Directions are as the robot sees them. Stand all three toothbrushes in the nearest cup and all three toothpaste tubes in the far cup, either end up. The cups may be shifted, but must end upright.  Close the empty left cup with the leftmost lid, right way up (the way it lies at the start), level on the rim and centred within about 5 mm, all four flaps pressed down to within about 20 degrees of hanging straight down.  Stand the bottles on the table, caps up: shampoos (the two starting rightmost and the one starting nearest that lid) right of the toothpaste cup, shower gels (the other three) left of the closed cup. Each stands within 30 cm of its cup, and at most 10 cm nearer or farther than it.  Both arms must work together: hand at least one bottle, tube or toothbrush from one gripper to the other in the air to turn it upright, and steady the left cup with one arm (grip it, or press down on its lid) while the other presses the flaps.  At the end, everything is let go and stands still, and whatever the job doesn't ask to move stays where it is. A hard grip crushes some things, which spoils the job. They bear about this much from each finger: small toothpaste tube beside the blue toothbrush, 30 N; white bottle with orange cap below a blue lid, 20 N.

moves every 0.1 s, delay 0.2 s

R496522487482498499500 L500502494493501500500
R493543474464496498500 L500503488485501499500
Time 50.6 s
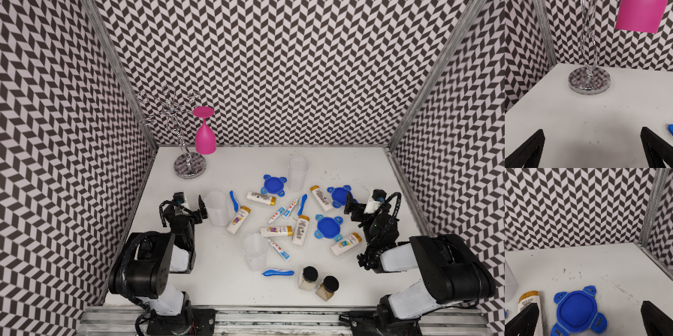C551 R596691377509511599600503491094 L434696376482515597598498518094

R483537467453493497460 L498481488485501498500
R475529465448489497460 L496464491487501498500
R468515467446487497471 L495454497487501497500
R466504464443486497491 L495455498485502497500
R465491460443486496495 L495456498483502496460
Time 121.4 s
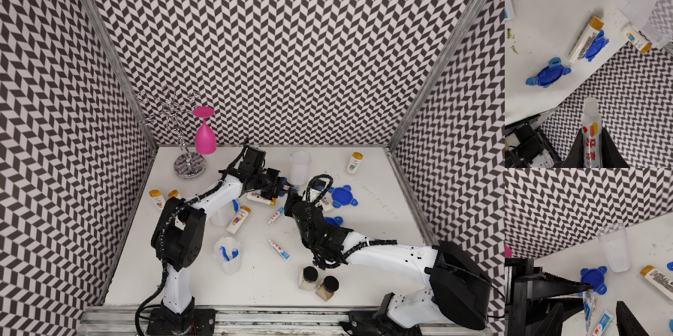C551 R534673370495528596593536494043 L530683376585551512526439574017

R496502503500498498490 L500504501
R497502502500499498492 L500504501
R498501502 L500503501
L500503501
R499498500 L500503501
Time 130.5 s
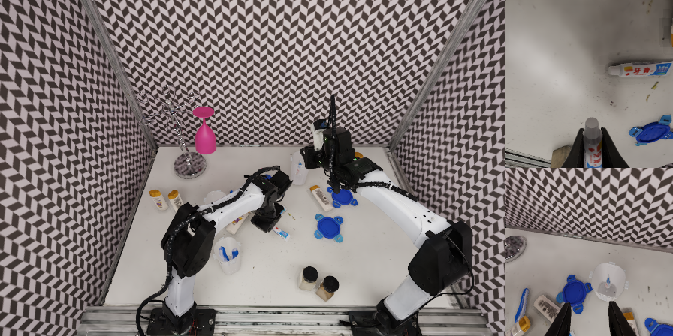C551 R542662395470550581595516525051 L509701355522597505557483581016

R490472442522513545500 L500436560518490467500
R485469447523511550500 L494452552517490470500
R479472459521508557500 L492472532511493479500
R476477466519505561500 L495487516506496487500
R469506481510503549500 L503486507505499491500
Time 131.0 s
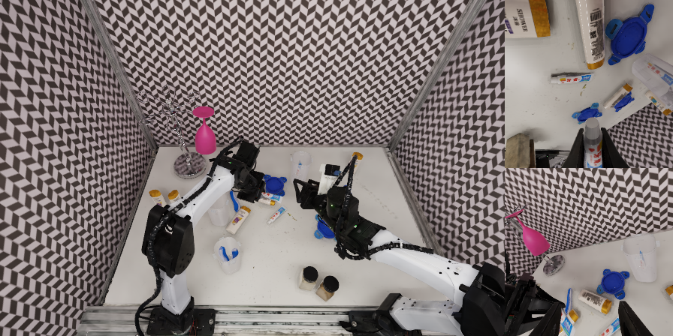C551 R534664368460517590581553526051 L503688375547585523532459586016

R463537491501501535500 L507482504505500493500
R474542498496501520500 L507479505506501493500
R486532499496501511500 L507479504506501494500
R495508506499501508500 L507480504506501494500
R494501514500501505500 L507480503506501495500
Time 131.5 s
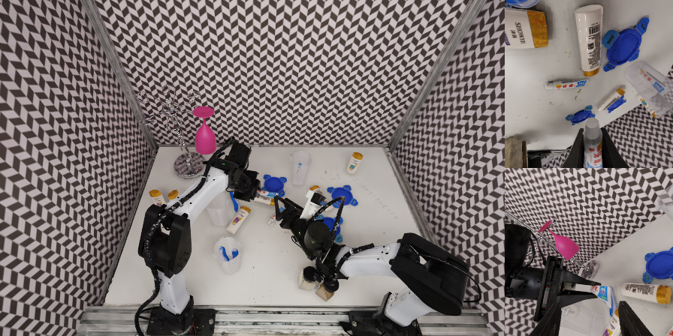C551 R519677364457501590557578527051 L502689376549584523529459586016

R491504522 L505482503505500495500
R490504527499502501500 L503486502503500497500
R494506522 L502493502
R496509515 L501498501
R498513507497500498495
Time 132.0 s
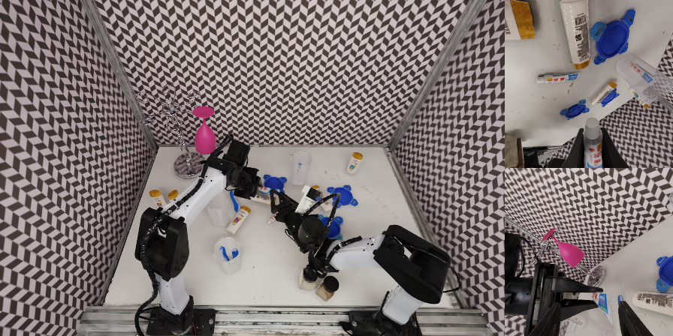C551 R516674371459495591552581528051 L503685377553581526528454584016

R499515505497501498495 L500499502
R499516503497501497490 L500499502
R500515503497501497490
R501512502497501498490
R501512502497501498490 L500503500
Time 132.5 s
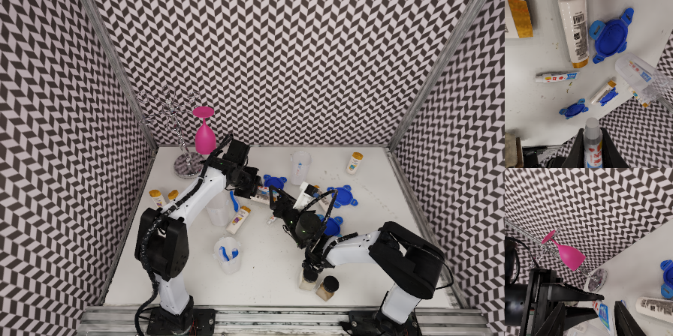C551 R515674372459495591552581528038 L503684377553580527527453584016

R501511502497501498492 L499504499
R500509502 L499504500
R501506501 L499504500
R501503501 L500503500
L500503500
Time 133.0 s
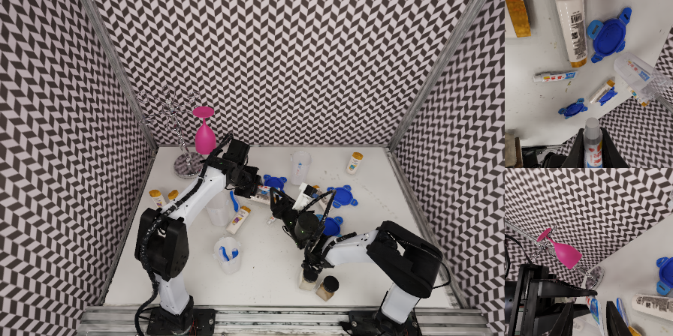C551 R515677373459498591553580526028 L503683377553580527527453584016

L500503500
L500503500
L500503500
hold
hold
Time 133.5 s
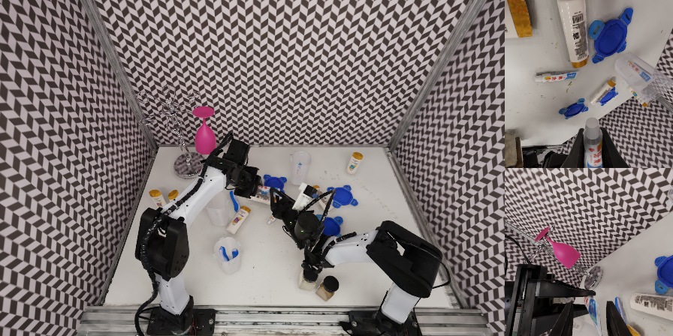C551 R515677373459498591553581526028 L503684377553580527528454584016

hold
hold
R500500500500500500477
R500500500500499500477
R500499499501499500491
R499496498
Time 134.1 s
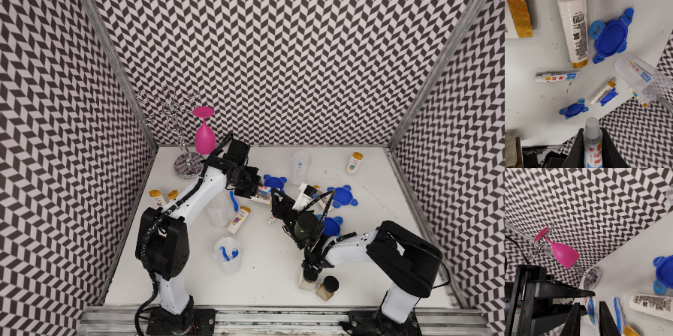C551 R516678373460499592554580525005 L503684377553580527527454584016

R499496498
R499497498
R499497498501499501506
R499497499
R499497499 L499500497500500500518
R499497498 L498500495499501501518
R500500499 L492492489498501501511
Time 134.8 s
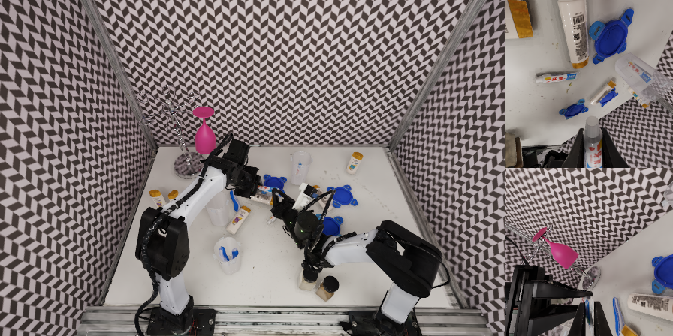C551 R516677373459499591554580525005 L503684377553580527527454584022

R501504500499501498500 L486483483497502501500
R504513501495499486500 L483475487500501500500
R506522501492497474500 L483465493503501498500
R522518515489497460500 L486469495504500499500
R535506526488496451500 L490477497503500500500
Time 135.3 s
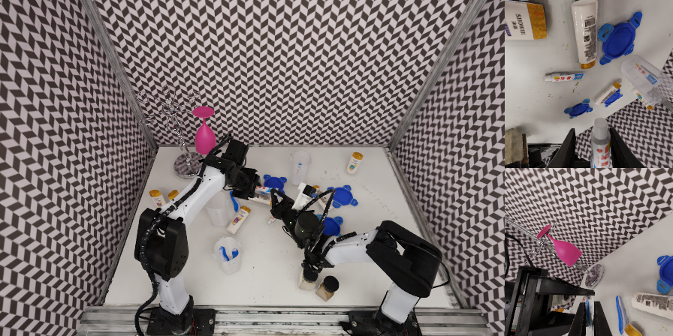C551 R515679373456503590559577526005 L500683375551582524528458586033

R544491538487494449500 L491498499498498507500
R546487540485491448500 L488514503495495512500
R546487537483487449500 L487535513490493521522
R546488533481485451500 L486556519485491528522
R544496535481484455500 L490566524484491531512
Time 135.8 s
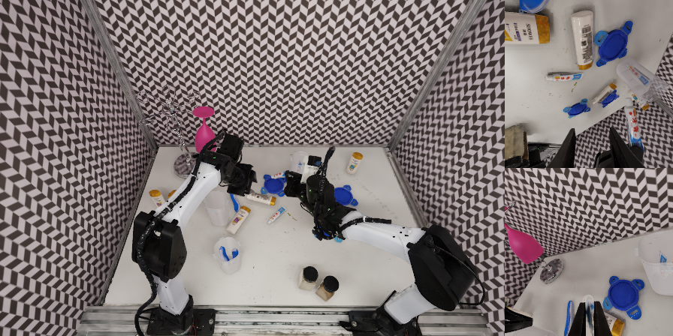C551 R531668392464532588589540522005 L496682377545586525528460588043

R541510539481483459500 L491566523485492531500
R533526536482487468500 L492552521489494527500
R527530532485492477500 L493540520493495523500
R515524513489495486500 L494525514496497516500
R506513501493496492500 L495516508497498512500
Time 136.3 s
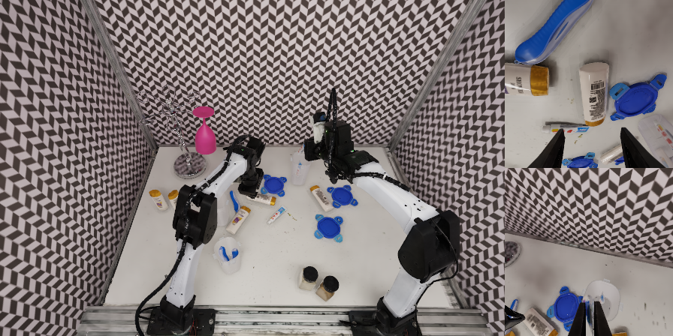C551 R547661414473555579595505530005 L499707390514598512531484594055

R501504494496497496500 L493507501498498508500
R500499495497498498500 L493502497498498506500
R501497497 L493501494498499505500
R501497498 L494501494498499504500
R501498499 L495501495498499504500
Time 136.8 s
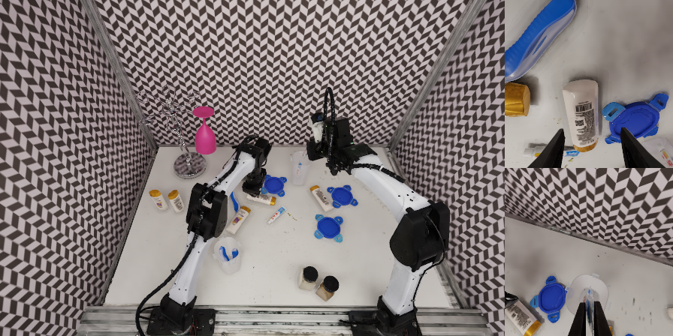C551 R549665414473560575594501533005 L499711394507599512530486594055

R500502499 L495501495498499504500
R501503499 L496501495498500503500
R501502500 L497501497
L498501499
hold
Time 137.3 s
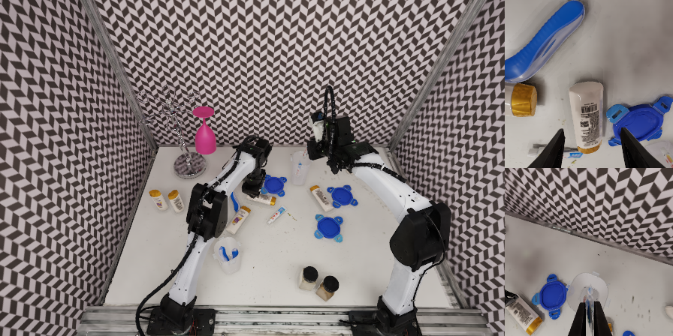C551 R549664414473562574594501534005 L497711392504599511530488595055

hold
hold
hold
hold
hold
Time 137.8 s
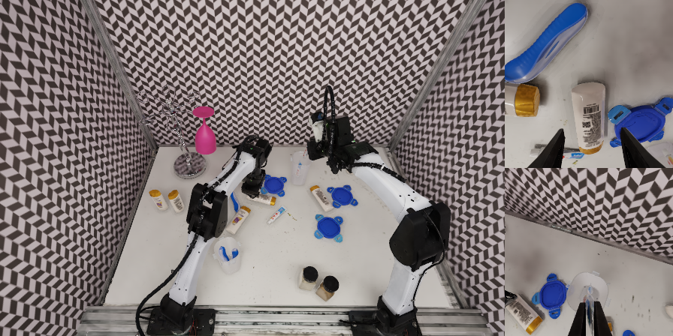C551 R549664414473562574594501534005 L497711392504599510530489595055

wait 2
R499501500 L503504506503500498500
R498502500499501499500 L506509512505500497500
R497513501495501498500 L505520508504500498500
R495523502491500497500 L502529501500500500500
R494538505487500495500 L500531497
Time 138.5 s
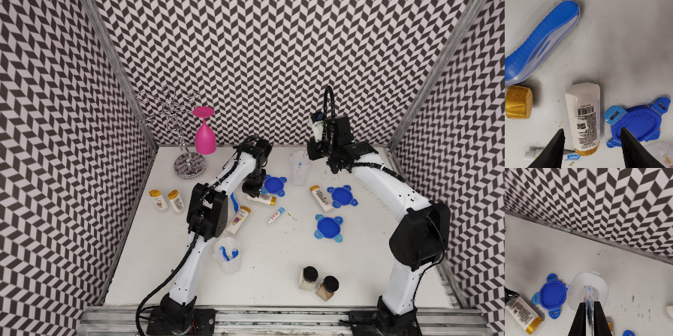C551 R548664414473562574594500533005 L498712394506599514530485594055

R493549506484500494500 L501526499
R494551506484500494500 L501522498500500500495
R494549504484500494500 L500519497499500501495
R495542502486500495500 L500514497499500501494
R497550498483500494500 L500510497499500500494
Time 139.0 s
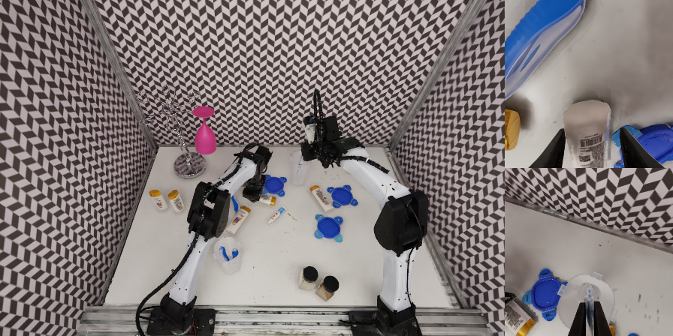C551 R546676421476571566594500533005 L498721393504599512530488595050

R498556495482500493500 L500507497499500500494
R498563493480500493500 L500506496499500500494
R500564488480500493500 L500506497499500500494
R501563483479500493500 L500506497499500500495
R503563476478500492514 L499504495
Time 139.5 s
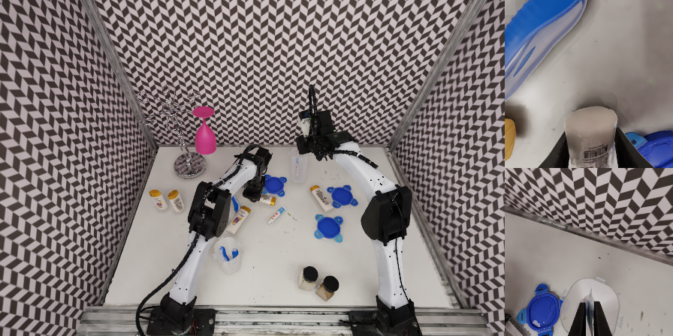C551 R544677430476569568594500533005 L498722393504599511530488595041

R504562473477500492510 L498504493498500501500
R506549469479500493505 L495497488495500502500
R505519470485500495500 L493490484494500503500
R499449477504503507500 L496468483495499500500
R494390484521507518500 L500446484497498496500
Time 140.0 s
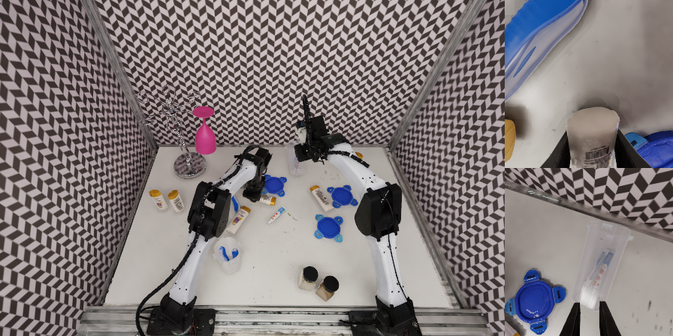C551 R545691425481582555594500533015 L497722393504599511530489595040

R493388463522511526500 L506424480498496488500
R492402443519514532500 L511407476500494481500
R492441425509513534540 L512398471500493476500
R489471425503513535540 L514398470501493474500
R484485435500512538530 L514416475501493473500
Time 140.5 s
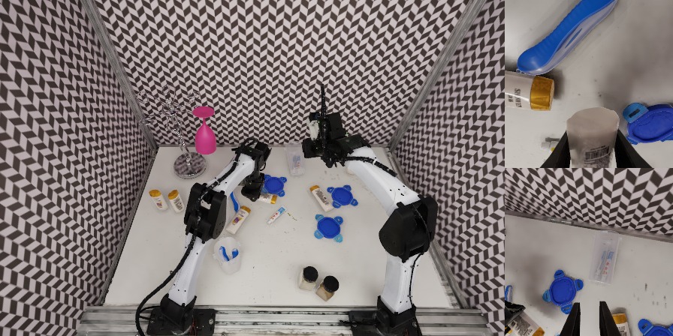C551 R546664407472566569596518522034 L499705385512599505526491596040

R482485440500513541509 L513434479501494473500
R474480451501512547505 L506466479497494480500
R468478458502511551500 L501490479493495487500
R460485466499509554500 L501496486495497492500
R455494470496507556500 L503492494498498493500
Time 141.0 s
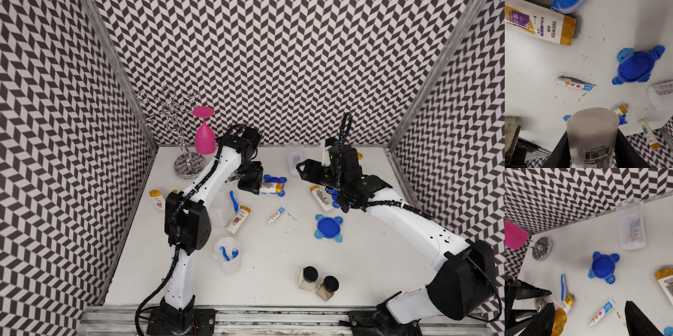C551 R539665383455552573581559508063 L501687377533594504517489598040

R458509470491504547500 L504484499502499493500
R464520468489502538500 L503483500503499494500
R476512478492500526500 L502483500502499494500
R486506487496500517500 L502484499502499495500
R488501502499501510500 L501484499502499495500
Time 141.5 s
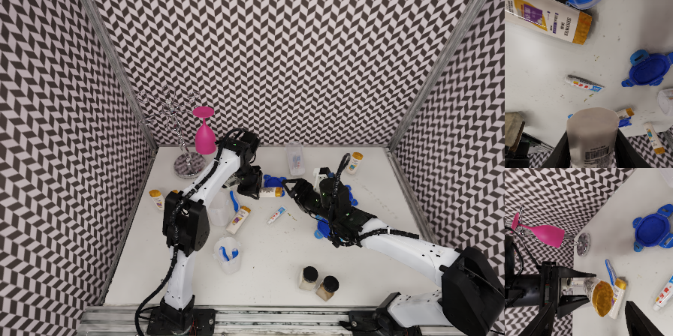C551 R524675370438535570544589494063 L501689375535594502516492598040

R485503509500500506500 L501486499502499496500
R482510513 L501491499502499498500
R480508515500500502500 L501497500
R484500511 L501503500
R487496507502499502500 L500505500
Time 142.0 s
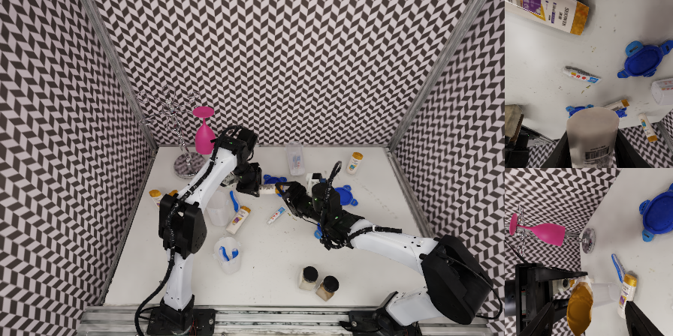C551 R519680374437534570539592490063 L501684375539592505514489598040

R493494503502500502495 L500504500
R496494501501500502495 L500503500
R498496499501500501494 L500502500
R498497499501500501494 L500502500
R498497498501500501494 L500502500
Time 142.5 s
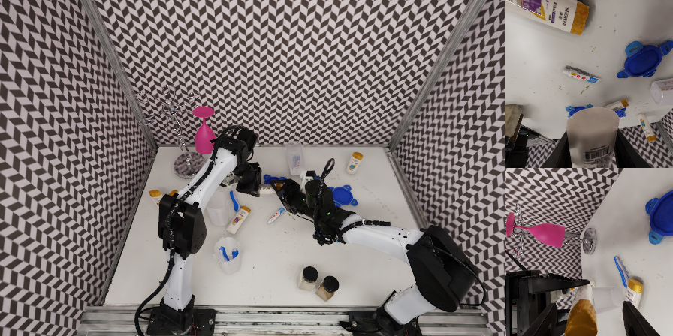C551 R516680376436533569538592491057 L501684375539592504514490598040

R498497498501500501494 L500502501
R498497498501500501494 L500502501
R499498499501500501494 L499502501
R501499500500501500495 L499502501
L499502501
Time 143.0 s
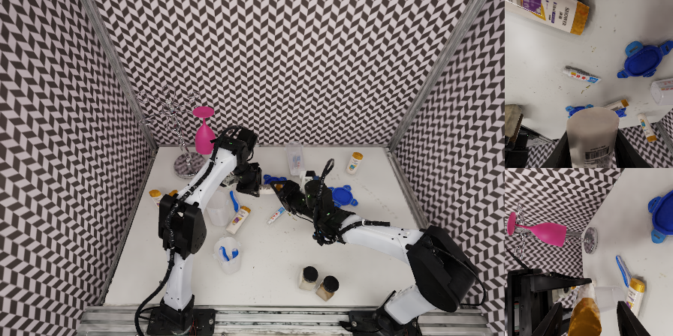C551 R515679376435532569537592492046 L501684375539592504514490598040

L500502501
L500502500
L500502500
hold
hold
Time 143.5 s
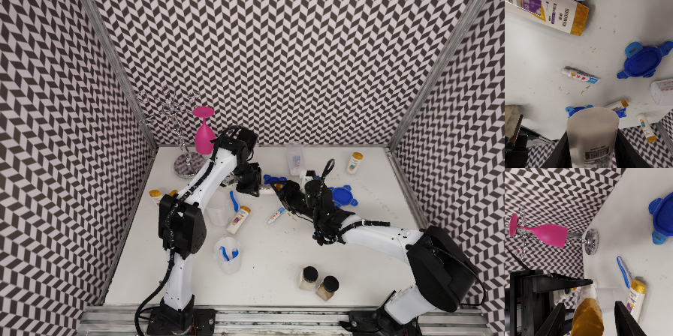C551 R515679376436532570537593492044 L501684375538592505514489598040

hold
hold
hold
hold
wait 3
R500498499
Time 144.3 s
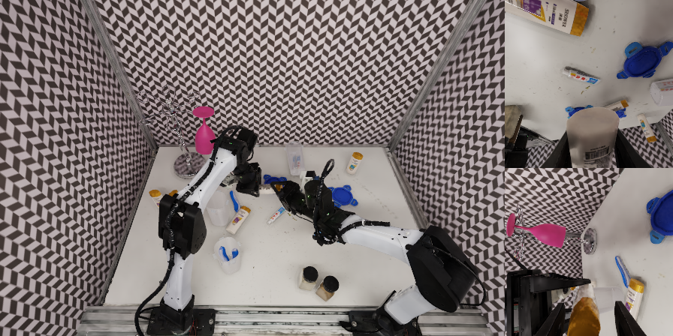C551 R515679376436533570538592491044 L501685375538592504514490598040

R500498500
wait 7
R500499500501500501495
R500499500500500501495
R500499500500500500494
R500500500500500500494
R500499500501500500494
R500500500500500500494
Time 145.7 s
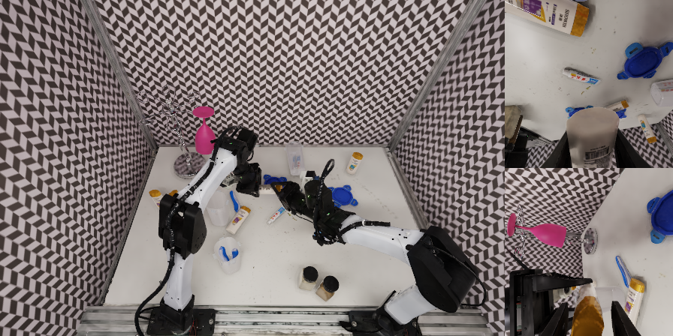C551 R515679376436532570537592491035 L501685375538592504514490598040

R500500500500500500494
R500500500500500500494
R500500500500500500494
R500500500500500500494
hold
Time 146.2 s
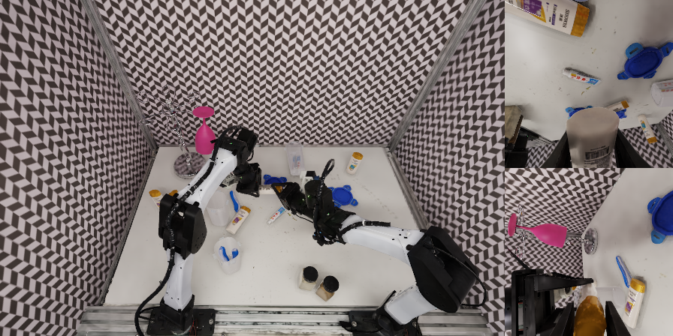C551 R515679376436532570537592492025 L501685375538592504514490598040

hold
hold
R500501500500500500507
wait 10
L499500499499501500500
L495497492496501501522
L491495486493502502522
L490469494502501499513
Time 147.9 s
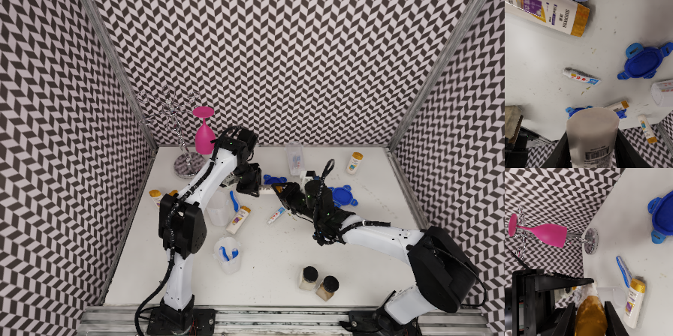C551 R515679376436532570537592491024 L501685375538592504514490599049

L489445505512499496500
R500501499500499499500 L486428507524499495500
R501503499500499498500 L482417501532499495500
R513507498500499490500 L481442497531511502500
R525511497501499481500 L480475500526521510500
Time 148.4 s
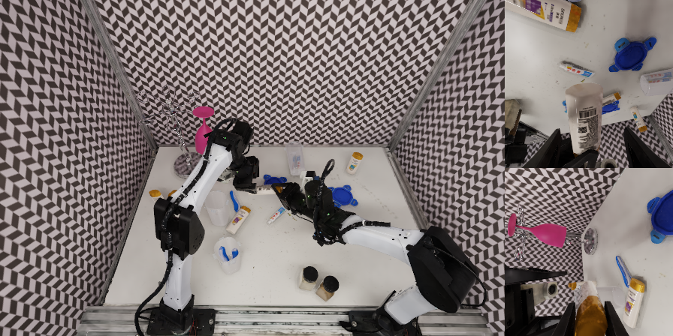C551 R515679376436532570537592491024 L498670375541590515512478597061

R547512502502500472500 L482517514519531520495
R566510508503501466500 L482544526513537526495
R577511515502501463500 L481550532511542528494
R578512517501500461500 L481550533510545528494
R572508522500498462500 L481543532510548526494
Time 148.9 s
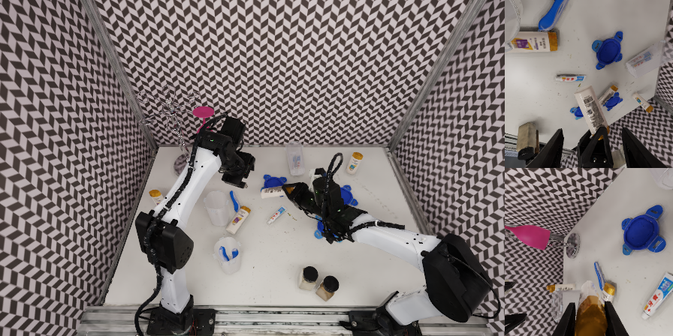C551 R532682378449547572561579493024 L492672378533592522547464581056

R568502525500496464500 L480538530509550524494
R563502533498495466500 L479537530506547522494
R559509538496494467500 L477540529502543521494
R554525543490494468500 L473547525497530519494
R552534544487493469500 L468552519493519518494
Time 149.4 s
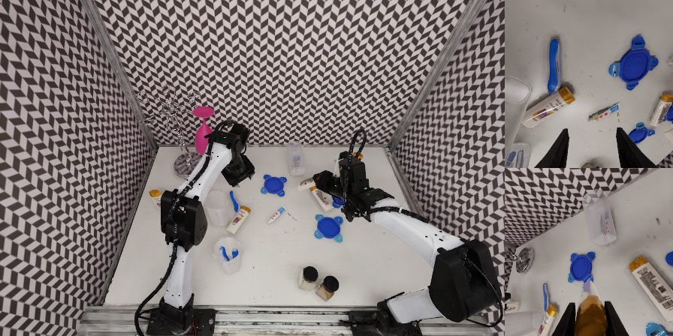C551 R559680391472561574587548493024 L486691390518598513589479541045

R549536545485493472500 L468549512491510515494
R548534545484492473500 L470543510492505512494
R545529545484492477500 L479525507495503508494
R542526545485493479500 L486511505498503505500
R536522539488494484500 L492499503501503503500
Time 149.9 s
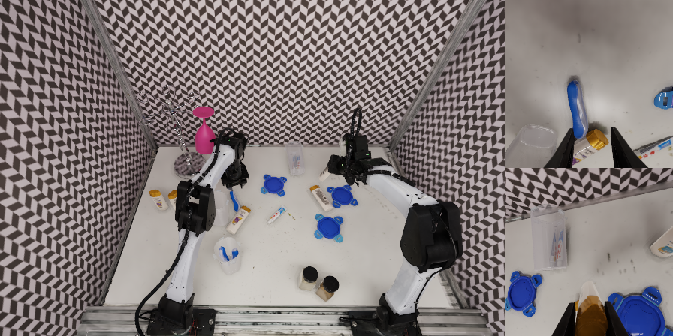C551 R577690414490576564598517495024 L477712395503600500595497530034

R531520532489495487500 L495496502501502502500
R523516521492497491500 L495497502
R517512516494498494500 L495497502
R512511505495499496500 L495496502
R509511500495500498500 L495497502
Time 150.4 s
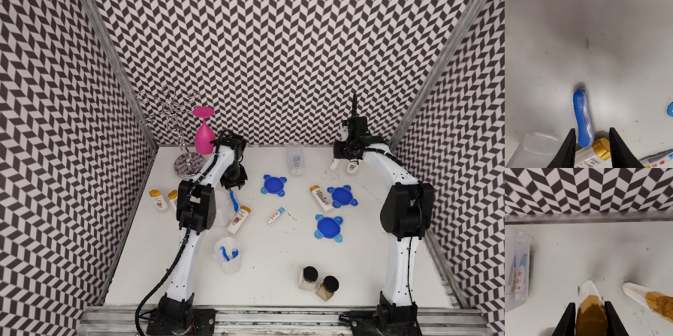C551 R587693430499580560600502499024 L477712396503600499596498530033

R508512496495500499500 L496498501
R507511497495501499500 L497499500
R507511497495501499500
R507511497495501499500
R507510498496501499500
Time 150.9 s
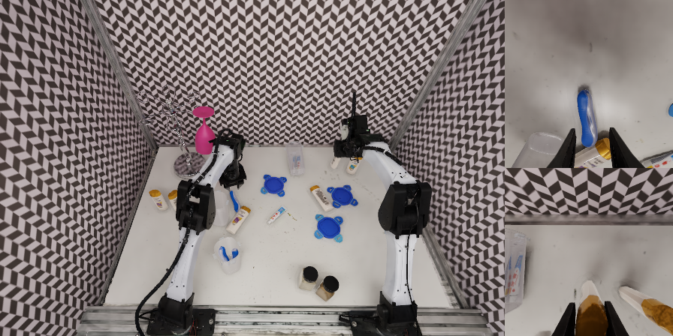C551 R587693431499581559600501500024 L475711396501600500596499529033

R505508498
R502503499
hold
R499497501
R499498501
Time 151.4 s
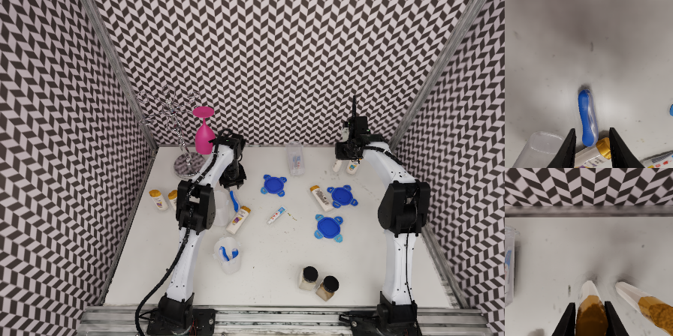C551 R589696430501583556600500499024 L475711396501600500596499528033

hold
hold
R499508496496500500500 L502504507503500499500
R499516491491500500500 L503508514507500498500
R499518498492500500500 L501520509505499499500
R499519506495500501500 L497531500500499500500
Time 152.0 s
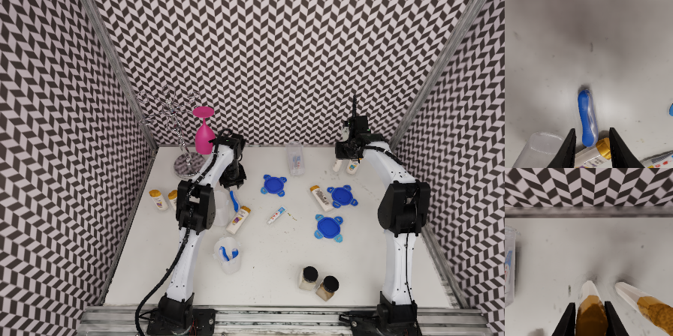C551 R589696430501584555600500499024 L476712397501600501596498528033

R499519503496500501500 L496527497
R499518498496500501500 L498519501
R499512495497500501500 L499515501502499500495
R499510495 L499515498501500500495
R499510494 L499511496500500500494
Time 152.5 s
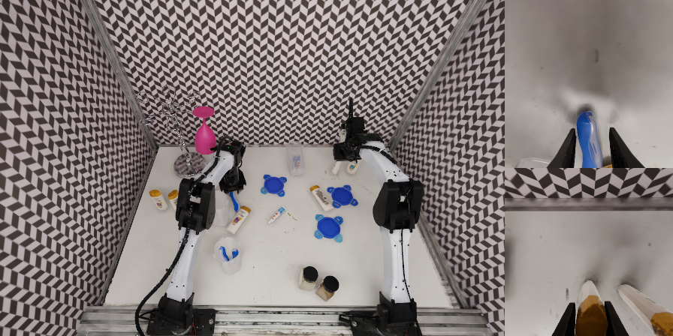C551 R589701431501586551600500499024 L475722396501600500596499529031

R499510494 L499506497500500500494
R499509492496500501522 L499506496499500500494
R499507490496500500522 L500506495499500500494
R499495485496500501513 L500506495499500500494
R499483480497500501500 L500506495499500500494
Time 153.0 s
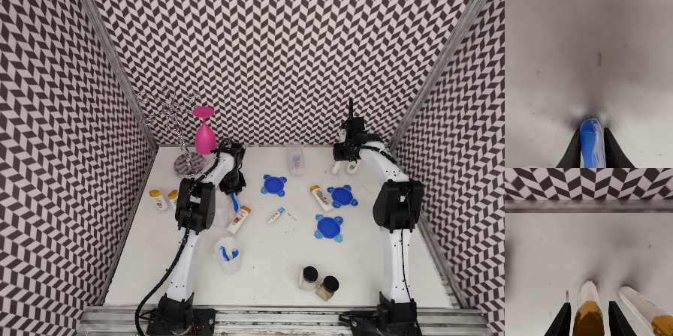C551 R589701432501585552600500499045 L475723396501600501596499529021

R497451476504498501500 L500506495498500500495
R495418474512496501500 L500506495498500500495
R491408459516492501500 L498502489495500501507
R488413446516489501500 L496498483493500501500
R486438431511487500500 L500482484493498499500
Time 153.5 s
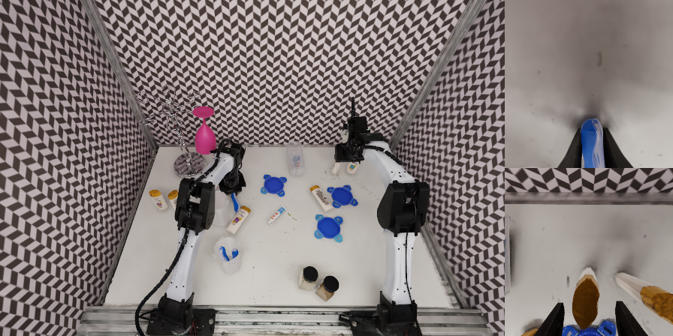C551 R590689425500584555600499501045 L474723396501600501596499529020

R482457430507485500500 L504465483493496497500
R479468429505484500521 L518444483495490487500
R477470429505483501521 L533429486498484479500
R477465431508483501511 L543424477495479472500
R477461433510483501500 L549418472493477469500
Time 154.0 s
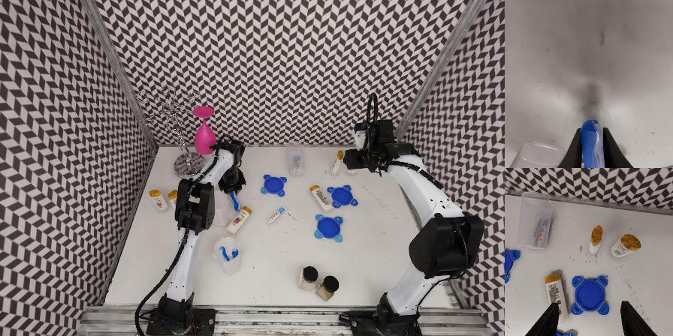C551 R586671397493579561599497515066 L477715393506600495594496535020

R471463439512481502500 L553417468490476467500
R465469444514479502500 L555418467487476466500
R454477451516476502500 L559409471492480462500
R446480459519474502500 L561397475497483459500
R435483466522472503500 L550408462496486459500
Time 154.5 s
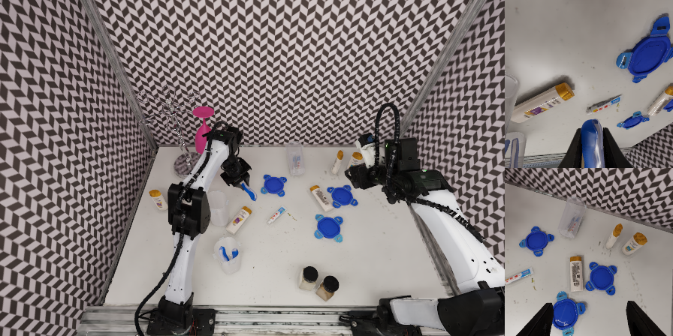C551 R576656374479567571593493535066 L492691385542591493574470560020

R430486470525470504500 L539425447491489460500
R425489471526469505500 L523469437481491469500
R424488472527469506500 L514499440476493477500
R423484470529470507500 L511509461481496485500
R424480468530470509500 L509506478487498490500
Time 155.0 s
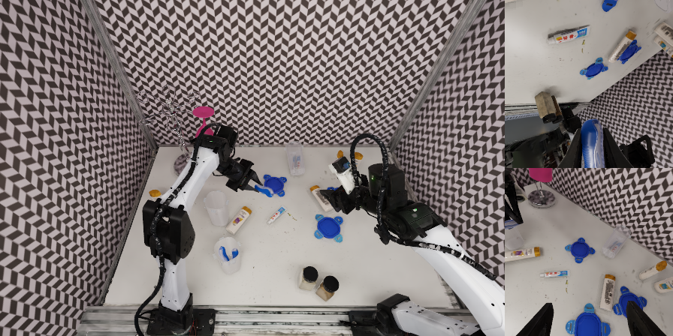C551 R548655361449550570573482566066 L502674364571569490549460577020

R432489465525472508500 L510491494497499491500
R441497465519475507500 L509485497500500492500
R459500475513483506500 L508485496500500493500
R474501485508489505500 L507485495500500494500
R481498498506495505500 L506486495500500494500
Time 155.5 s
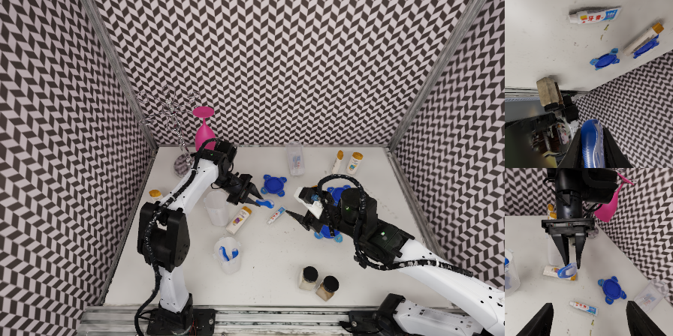C551 R521657348424532557548467581066 L503679360574565485546467582020

R479497505505497505500 L506486494500500494500
R475504508502497503500 L505487495500500495500
R475507509501498501500 L504489496500501497500
R481499507501498502500 L503494498
R486492504502498503500 L502498499
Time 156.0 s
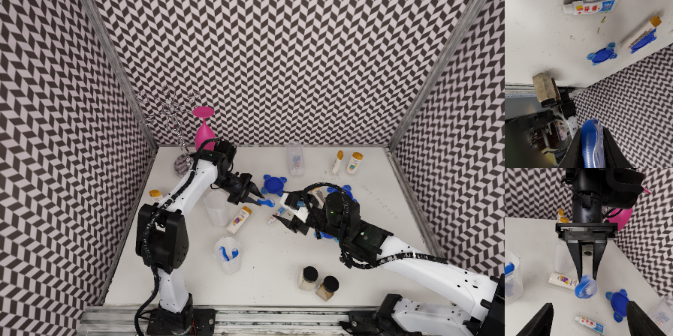C551 R514662350422532555544466583066 L504676359577562485544465583020

R492488500503499504495 L501498501
R494488498503499504495 L500499502
R496490497503499504494 L500499502
R496491497502499503494
R497492497502499503494 L499502501
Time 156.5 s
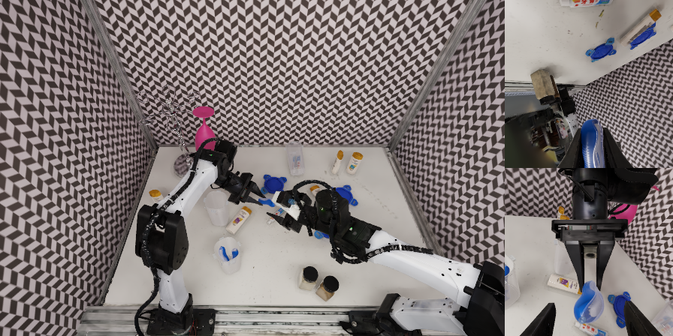C551 R511662352422531554544466583060 L504675359578561485544464582020

R497493497501499503494 L499503501
R498493497501499503494 L499503501
R499495498501499502494 L500503501
R499496498501499501494 L500503501
R500498498500499501494 L500503501
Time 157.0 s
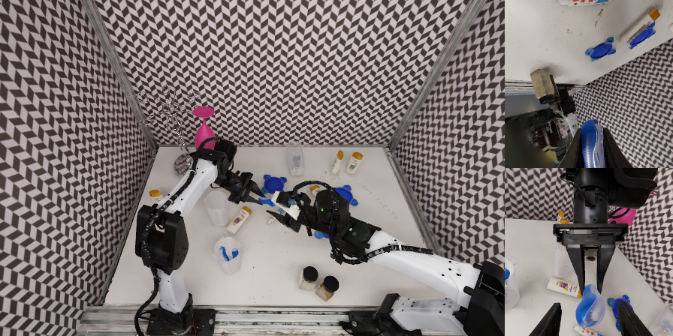C551 R510661352421529555544465582049 L504674359578561485544464582020

R500499498 L499503501
L499503501
L500503501
L500502501
hold
